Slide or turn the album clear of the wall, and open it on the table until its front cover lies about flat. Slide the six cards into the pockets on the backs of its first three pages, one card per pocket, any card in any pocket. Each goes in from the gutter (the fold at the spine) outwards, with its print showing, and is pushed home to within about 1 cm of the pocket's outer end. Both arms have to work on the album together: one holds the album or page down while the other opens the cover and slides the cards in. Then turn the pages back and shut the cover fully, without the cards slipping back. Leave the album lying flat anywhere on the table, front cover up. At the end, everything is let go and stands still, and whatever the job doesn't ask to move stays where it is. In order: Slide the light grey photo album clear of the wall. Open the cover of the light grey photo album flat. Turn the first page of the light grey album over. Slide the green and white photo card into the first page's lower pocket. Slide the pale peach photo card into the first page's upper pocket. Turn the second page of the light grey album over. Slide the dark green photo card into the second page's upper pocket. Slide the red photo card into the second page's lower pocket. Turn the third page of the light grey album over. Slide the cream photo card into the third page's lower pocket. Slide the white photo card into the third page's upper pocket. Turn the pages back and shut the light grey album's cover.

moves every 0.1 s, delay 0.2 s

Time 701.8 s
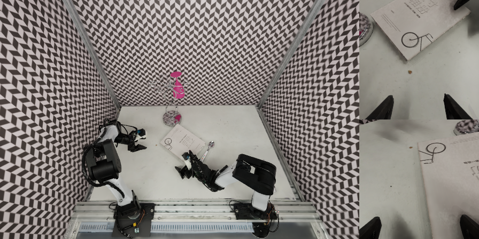C551 R500712338434544561569501573093 L447696360571568519521506402064

R516442488503516502500
R519435487506521506500
R524435489507524506500
R529436492507527506500
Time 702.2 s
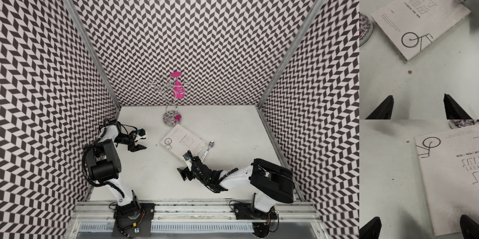C551 R505706332442552563574500568093 L447696360571568519521506402064

R530434493507528507500
R520443499508522508500
R513456505507515508500
R507468509507510507500
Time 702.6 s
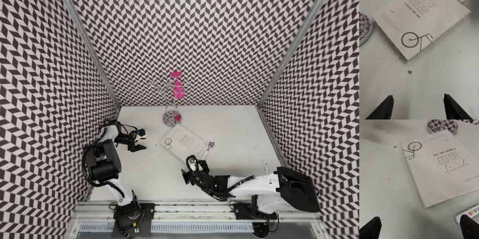C551 R512695326457552574585497552093 L447696360571568519521506402064

R500469508507506509500
R495466508507504511500
R493465508507503511500
R491467506506502511500
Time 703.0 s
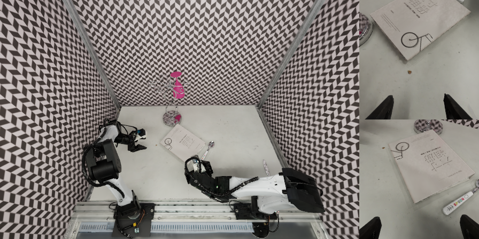C551 R517694326465553578589494544093 L447696360571568519521505402064

R491472505505501510500
R493483503503500507500
R496493501501499503500
R498499500
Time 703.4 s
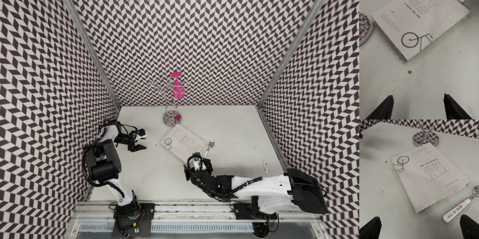C551 R515687327463546581591499541093 L447696360571568519521506402064

hold
hold
hold
hold
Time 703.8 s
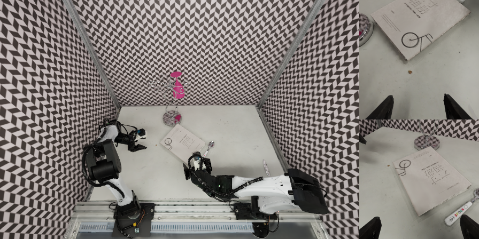C551 R515685328462544582591500542093 L447696360571568519521506402064

hold
R499501499
R499501499
hold
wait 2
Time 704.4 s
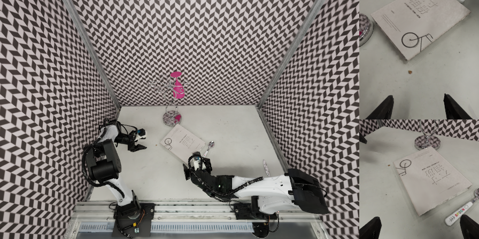C551 R515685327462544581591501542093 L447696360571568519521506402064

hold
hold
hold
hold
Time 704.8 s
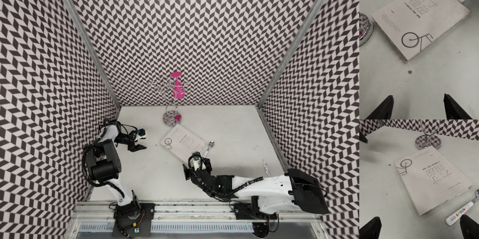C551 R514685327462545581590501543093 L447696360571568519521506402064

hold
hold
hold
hold
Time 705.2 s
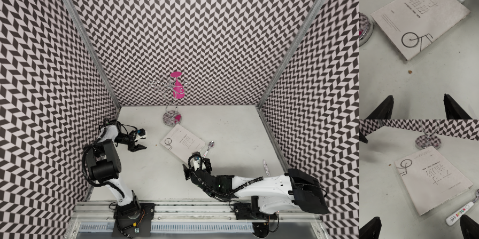C551 R514685327461545581590501543093 L447696360571568519521506402064

hold
hold
hold
hold
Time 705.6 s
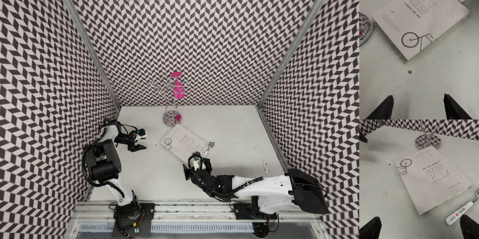C551 R514686327462545581590501543093 L447696360571568519521506402064

done
